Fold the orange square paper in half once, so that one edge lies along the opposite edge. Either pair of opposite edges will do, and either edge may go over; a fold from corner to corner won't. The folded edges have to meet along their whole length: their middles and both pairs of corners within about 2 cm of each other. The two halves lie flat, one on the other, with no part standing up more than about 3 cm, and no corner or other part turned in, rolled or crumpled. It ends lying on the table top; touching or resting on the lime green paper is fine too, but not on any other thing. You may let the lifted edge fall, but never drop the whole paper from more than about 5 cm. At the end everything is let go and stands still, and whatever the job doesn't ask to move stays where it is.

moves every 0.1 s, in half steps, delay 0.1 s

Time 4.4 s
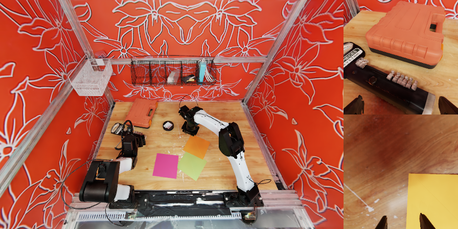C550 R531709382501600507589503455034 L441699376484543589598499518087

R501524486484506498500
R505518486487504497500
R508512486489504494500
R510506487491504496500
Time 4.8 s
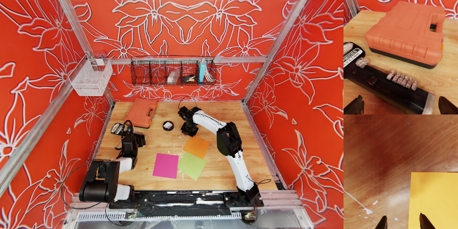C550 R529711381500600503589502454034 L441699376484543589598499518087

R510506490492504494500
R510508490492502494500
R510508490492502494500
R510508490494502495500
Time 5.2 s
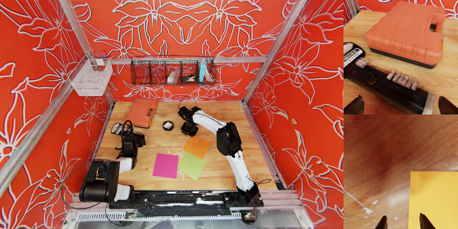C550 R530711381500600502588501453034 L441699376484543589598499518087

R509506492495502496500
R505502496
hold
hold
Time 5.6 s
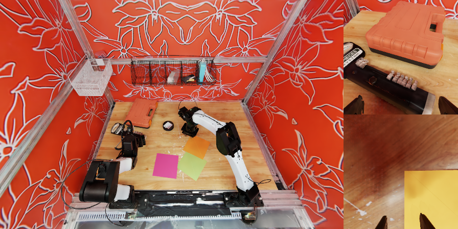C550 R531712380502600500588498452034 L441699376484543589598499518087

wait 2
R502510494
R506516489
R505520486500502500500
R500514493
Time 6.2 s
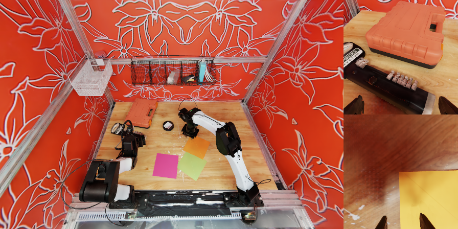C550 R532716377504600497588495452034 L441699376484543589598499518087

R494504505506502505500
R492502507508500506500
R492502507508500506500
R494506505506500505500
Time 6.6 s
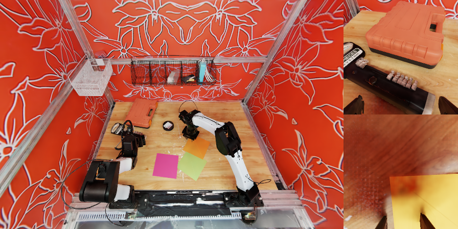C550 R533717377504600497587495451034 L441699376484543589598499518087

R495504504505500504466
R495504504505500504466
R497506500503500502484
R502508497501500498493
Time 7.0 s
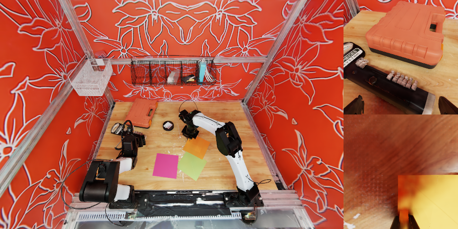C550 R531717378501600500587499451008 L441699376484543589598499518087

R502506497501500498493
R502506497501500498493
R502504497
R502504497
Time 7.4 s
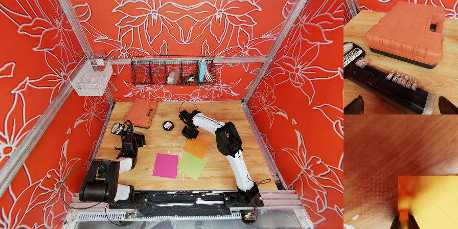C550 R531717378501600500587499451008 L441699376484543589598499518087

R502504497
R502504497
R504504498
R504504498
R504504498
R502504497
R509478494502500504493
R516452492506500509493
R533416480511500518493
R547382475517500528493
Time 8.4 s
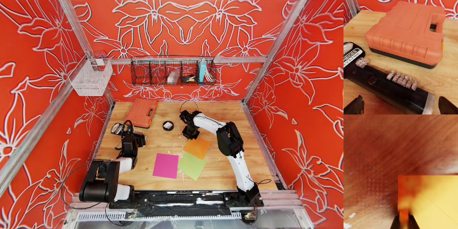C550 R535716375501600499587499450008 L441699376484543589598499518087

R541356483528498542493
R529348495535496550493
R517370498538494552493
R508396499534492551493
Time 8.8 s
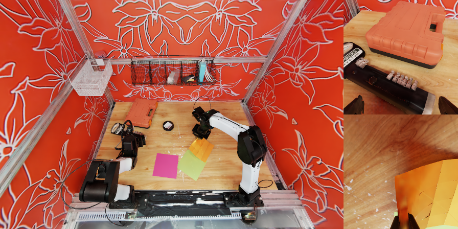C550 R545697370483598510583520448008 L441699376484543589598499518087

R500426500534490551493
R494438505536490552493
R491458508538490552493
R487468513542490554493
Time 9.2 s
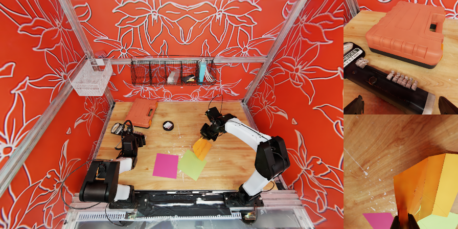C550 R550693367464591519576541449008 L441699376484543589598499518087

R495492514543492553493
R502508511545492550493
R497500518543490543493
R499492522542490534493
